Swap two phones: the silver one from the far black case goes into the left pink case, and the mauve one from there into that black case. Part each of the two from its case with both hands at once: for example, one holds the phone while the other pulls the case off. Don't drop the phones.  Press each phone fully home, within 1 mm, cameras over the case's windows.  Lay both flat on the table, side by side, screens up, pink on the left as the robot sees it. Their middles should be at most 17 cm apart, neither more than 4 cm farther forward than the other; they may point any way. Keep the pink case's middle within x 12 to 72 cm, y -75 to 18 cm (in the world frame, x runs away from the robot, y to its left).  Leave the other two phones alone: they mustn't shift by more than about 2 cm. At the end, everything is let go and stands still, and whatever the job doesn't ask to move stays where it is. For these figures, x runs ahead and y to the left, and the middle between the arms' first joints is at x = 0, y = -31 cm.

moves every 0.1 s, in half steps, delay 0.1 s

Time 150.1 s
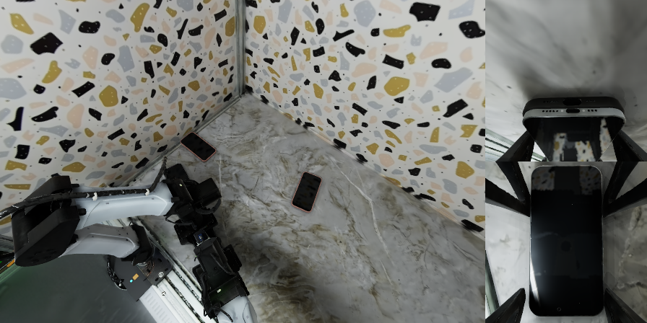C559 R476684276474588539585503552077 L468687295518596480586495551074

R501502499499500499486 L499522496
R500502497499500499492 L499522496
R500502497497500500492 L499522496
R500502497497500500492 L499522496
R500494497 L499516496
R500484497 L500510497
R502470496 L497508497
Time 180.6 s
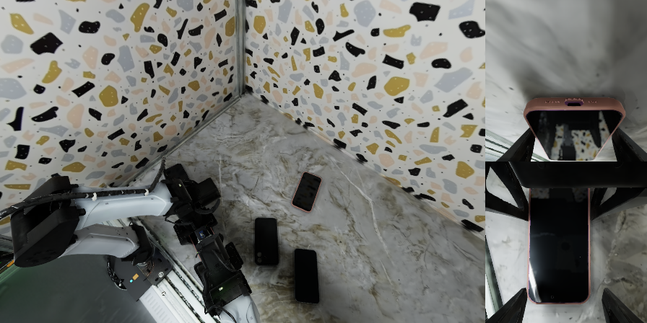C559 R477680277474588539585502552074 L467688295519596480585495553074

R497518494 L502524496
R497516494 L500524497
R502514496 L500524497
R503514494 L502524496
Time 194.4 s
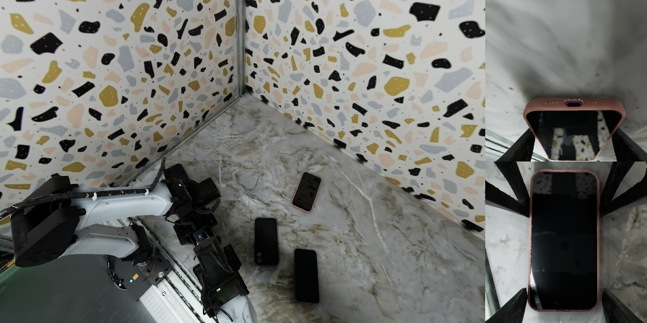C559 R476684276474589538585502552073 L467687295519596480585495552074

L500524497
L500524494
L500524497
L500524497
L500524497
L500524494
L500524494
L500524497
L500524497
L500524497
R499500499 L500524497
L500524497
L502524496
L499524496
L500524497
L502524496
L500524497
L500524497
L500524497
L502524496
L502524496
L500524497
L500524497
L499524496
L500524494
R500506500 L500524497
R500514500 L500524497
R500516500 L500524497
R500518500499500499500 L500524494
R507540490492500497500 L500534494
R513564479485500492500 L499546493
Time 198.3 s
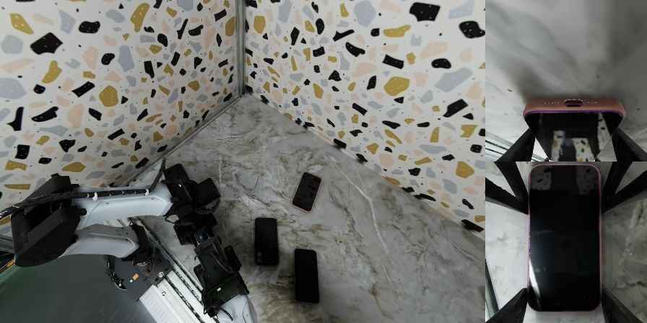C559 R476685276474589537585503552072 L467688295519596480585494552074

R512578486489498491490 L500570489502506496490
R509574492490500493490 L502570487502506496490
R510578485489498491490 L500568489502506496490
R513580482486498491490 L500568489503506497490
R512564486490498493490 L500570489503506497490
R509552489492498494490 L500570489503506497490
R509552489492500494490 L502570487502506496490
R506538492494500497490 L502558490500506497490
R504524496496498498490 L504546493501504499490
R504524496 L503540494
R504524496 L504534496
R503524494 L504528496
R503522494 L503522497501502499490
R504522496 L502524496
R504524496 L500526494
R504524496 L500526494
R504524496 L500526494
R504524496 L500526494
R504524496 L500526494
R504524496 L500526494
R504524496 L500526494
R504524496 L500526494
R504524496 L500526494
R504524496 L500526494
R504524496 L500526494
R504524496 L500526494
R504524496 L500526494
R504524496 L499536493
R504524496 L500546492501504499490
R508522500500498492490 L498558489
R513520502503498486490 L500568489502506496490
R514520503505498485490 L500568489502506496490
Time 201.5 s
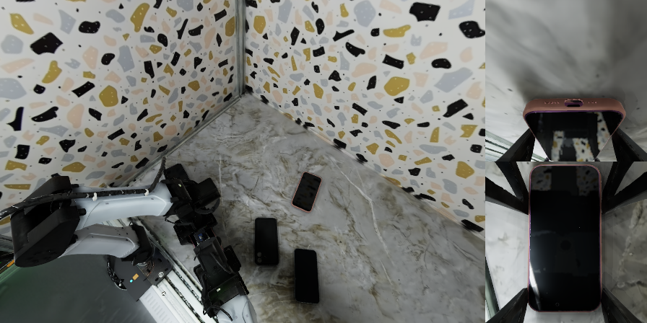C559 R476685276475589538585502552071 L467688295519596480585494552074

R515520502505498485490 L502568487500506497490
R517518503506498483490 L500568489501506499490
R517516503506498480490 L500566489501506499490
R517512503508498479490 L500568489501506499490
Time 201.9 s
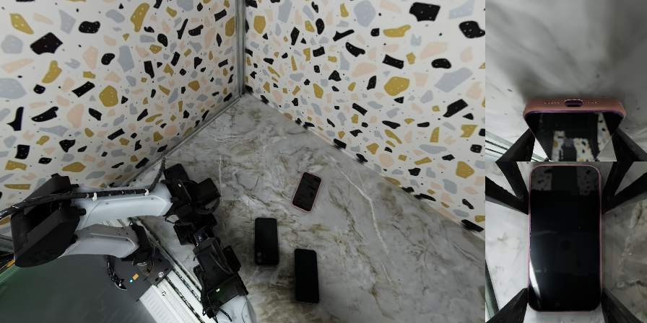C559 R476685276475589538585501552071 L467688295519596480585494552074

R517510506509496478490 L500568489501506499490
R517504506511496479490 L502562490501506499490
R515500508509498481490 L503556492
R514498506509498483490 L503548492
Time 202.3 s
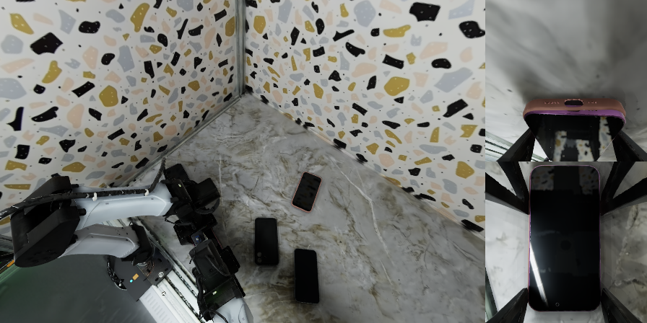C559 R476684276479589541585496552071 L467688295519596480585494552074

R511496506506498486490 L503540494501504499490
R511498506506498489490 L503540494
R507496504502498496490 L504534496
R501492501500498500490 L504528496
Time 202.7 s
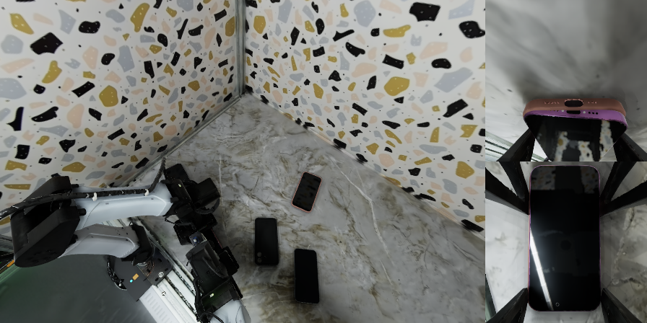C559 R476684276482589542585493552071 L467688295519596480585494552074

R500492500499498501490 L504526496501502499490
R499492499496498504490 L502522496
R499490499496498507490 L500518497
R497492500493498510490 L502518496
R499494499491498514490 L502518496
R499496499491498514490 L500518497
R497498500492498512490 L500518497
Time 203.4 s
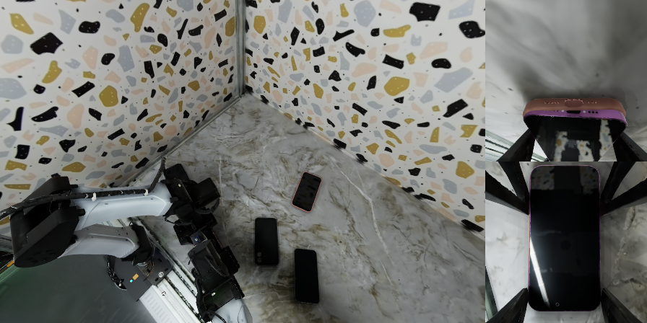C559 R476684276479589541585496552071 L467688295519596480585494552074

R497498500494498508490 L502518496
R497498500496498507490 L502518496
R497498500496498507490 L500518497
R497498500496498507490 L500518497
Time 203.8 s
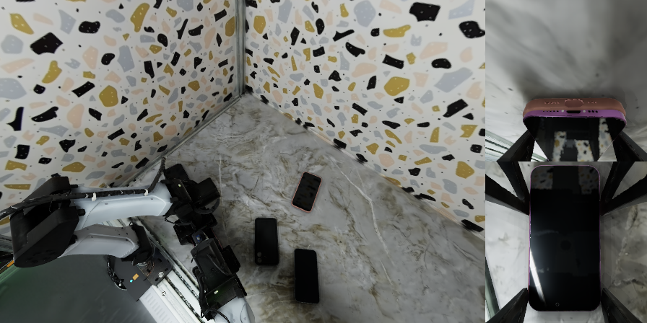C559 R476684276477589540585499552071 L467688295519596480585494552074

R496498498497498506490 L500518497
R496498498497498506490 L502518496
R497498500 L502518496
R496498498 L500518497
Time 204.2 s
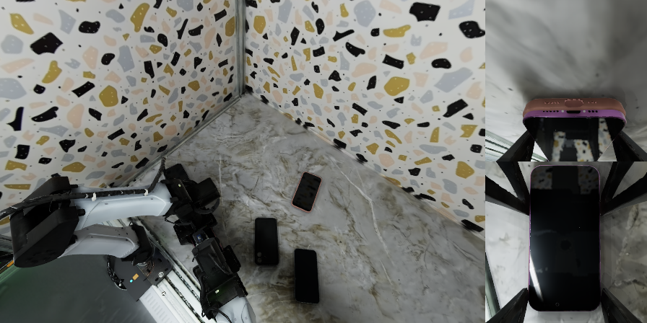C559 R476684276476589539585501552071 L467688295519596480585494552074

R496498498 L500518497
R497498500 L502518496
R497498500 L502518496
R496498498 L500518497
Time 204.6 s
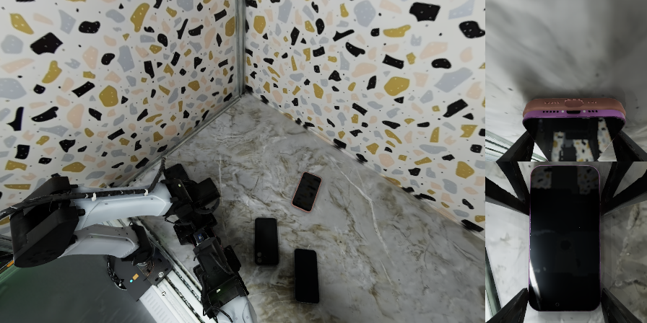C559 R476684276475589538585502552071 L467688295519596480585494552074

R496498498 L500518497
L500518497
R497498500500498500514 L500518497
R497498500501498499506 L502518496
R499502501 L502518496
R501504507 L500518497
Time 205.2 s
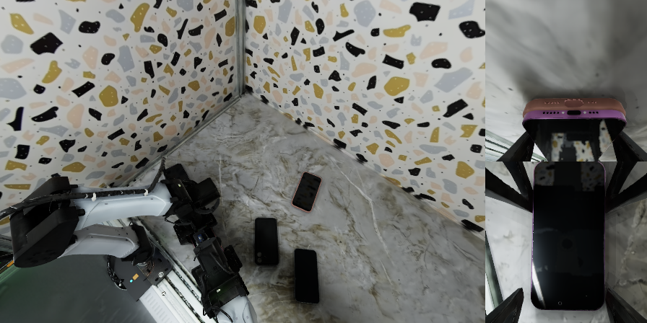C559 R476684275473589536585504553079 L467688295519596480585494552074

R504504510 L500518497
R504506510 L502518496
R503506509 L502518496
R503506509 L500518497
R504506510 L500518497
R504506510 L500518497
R505504509 L500518497
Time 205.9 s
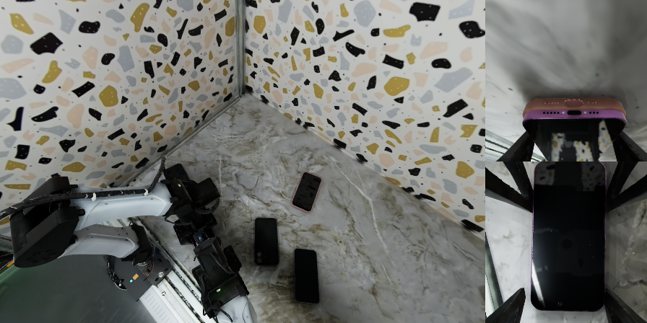C559 R475684275473589536585504553077 L467688295519596480585494552074

R505504506 L500518497
R506504503 L500518497
R506504500 L502518496
R506504497 L502518496
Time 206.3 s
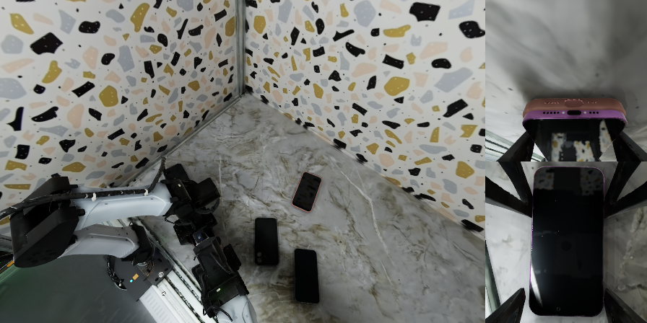C559 R475684276473588538585503553077 L467688295519596480585494552074

R504504496 L500518497
R502502496 L500518497
L502518496
L502518496
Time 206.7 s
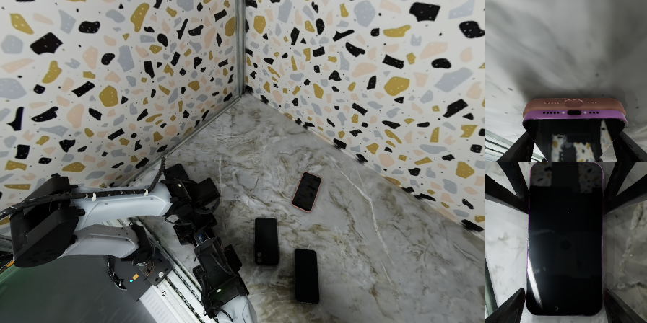C559 R476685276474589538585502553077 L467688295519596480585494552074

L500518497
L500518497
L500518497
R499496499 L502518496
R499492499 L502518496
R499492499 L500518497
R499492499 L500518497
R499492499 L500518497
R499492499 L502518496
R499492501 L502518496
R499490501 L500518497
R498490504 L500518497
R497490506 L500518497
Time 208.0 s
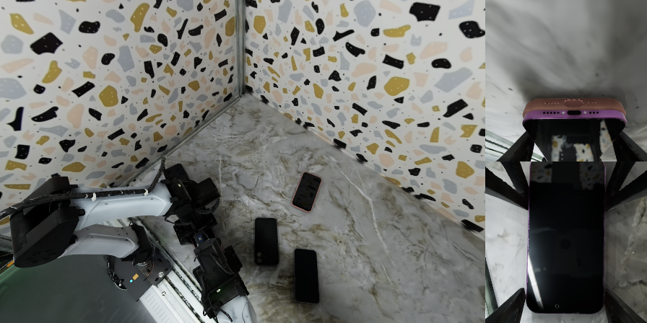C559 R476685275475589537585502553077 L467688295519596480585494552074

R497488506 L500518497
R496488507 L500518497
R496488507 L502518496
R496488507 L500518497
R497490506 L500518497
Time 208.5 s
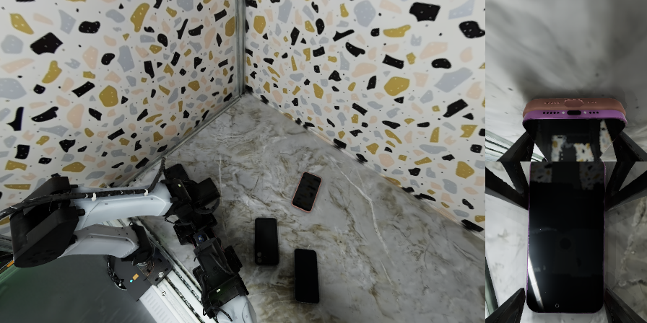C559 R476685275475589537585502553077 L467688295519596480585494552074

R499494501 L500518497
R499496501 L500518497
L500518497
L500518497
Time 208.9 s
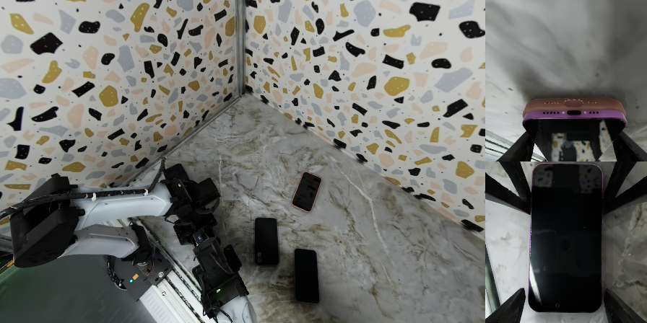C559 R476684276474589538585502553077 L467688295519596480585494552074

L502518496
R500500500500502500486 L500518497
R500500500500502500486 L500518497
R500500500499500501492 L500518497
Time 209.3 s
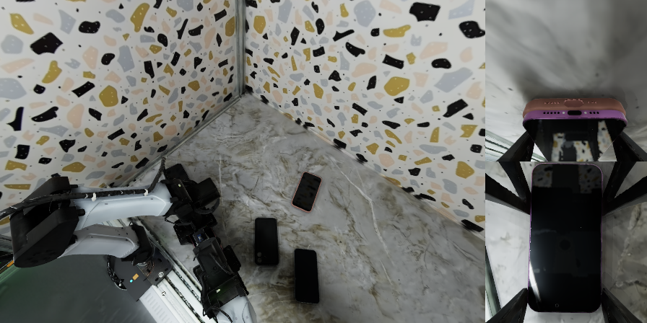C559 R476684276475589538585502553071 L467688295519596480585494552074

R500500500499500501492 L502518496
R500500500499500501492 L500518497
R501496501 L500512497
R501492501 L500506497500500500490
R501478499 L500504497
R502466496 L499504499
R517464468 L499504499
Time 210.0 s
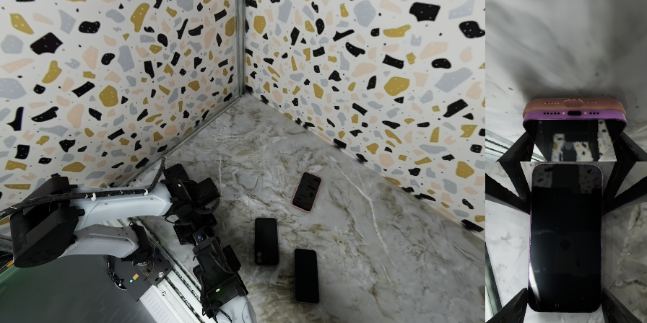C559 R476683276475589537585502553071 L467687295519596480585494552074

R529466446 L499504499
R538474432 L501504499
R553490437500510500490 L501506499
R564500448500518500490 L500506500
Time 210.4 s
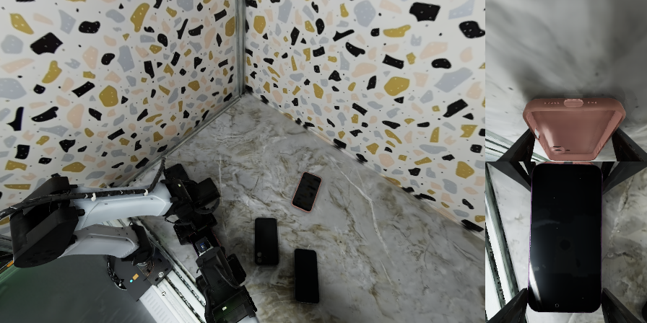C559 R480677268475589538585502553071 L467687295519596480585494552074

R569508483500532500490 L500488500499506501490
R570510517500542500490 L501472499499512501490
R564510539503546500490 L523470519499520501490
R559512540503544500490 L547474541500526500490
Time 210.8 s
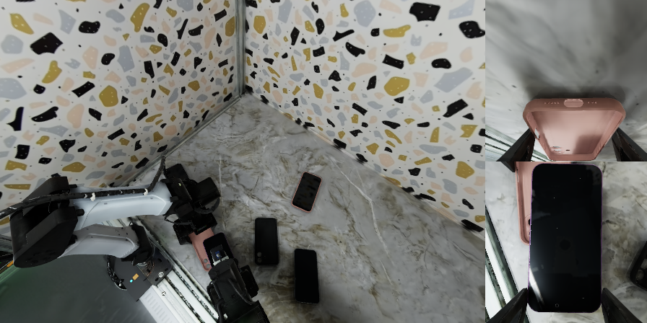C559 R489676264480589540591503541071 L467686295518596479587495550074

R550512536503538500490 L554484549500526500490
R548514537501538501490 L556490554501528499490
R550516541500540500490 L555490558501528499490
R544514541501536499490 L549490553501526499490
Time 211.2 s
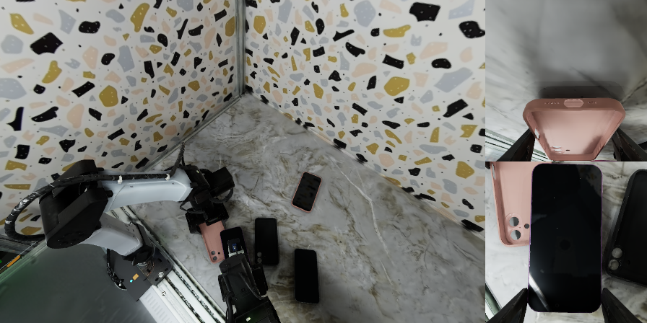C559 R497677268487590543597503523071 L477684302514596476592496538074

R548512546503538497490 L550492554501528499490
R554512546503542497490 L548492554500532500490
R547512538501536499490 L537494545499526501490
R536512527501526499490 L534496542499526501490
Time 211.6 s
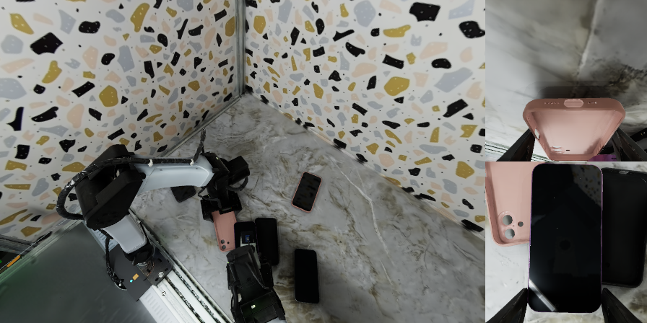C559 R503678273495589544600503506071 L487684310512596475597495525074

R521510516501514499490 L524496535500526503490
R512510513500508497490 L527496535500524503490
R511510512502506496490 L522498532500524503490
R511508512502506496490 L515500527498522504490
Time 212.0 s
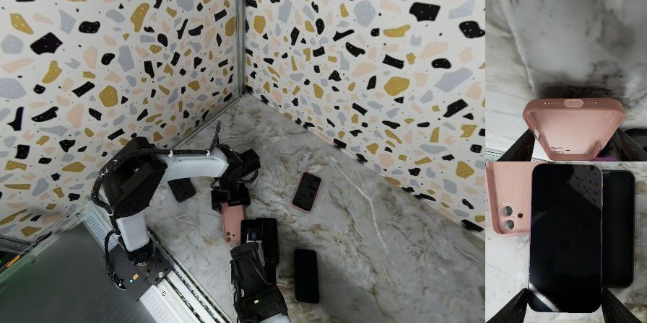C559 R505678274497590544600504499071 L493685315509596474599494512074

R511510512502504496490 L509502522498518504490
R509508513 L506504519497516503490
R507502513 L504502516499514501490
R502496511 L502500514499510501490
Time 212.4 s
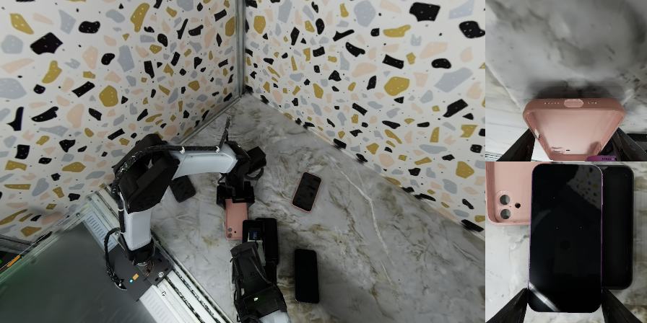C559 R506680274499590543600502497071 L495686318505596472600495503074

R500494508 L500502511500510503490
R497496506 L498506510500512503490
L497508508500512503490
L497504508500508500490
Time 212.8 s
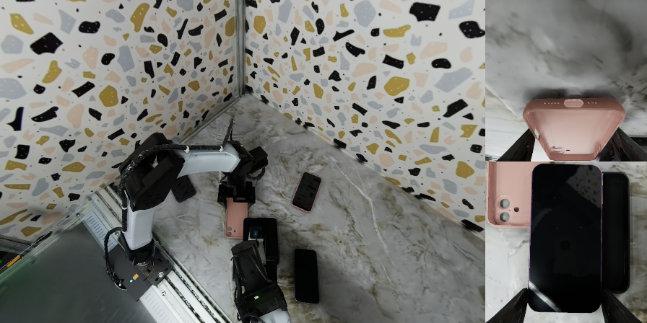C559 R507679276500589545600502497071 L496687318504596472600495497074

L497502506
L498502504
L498502504
L497502506
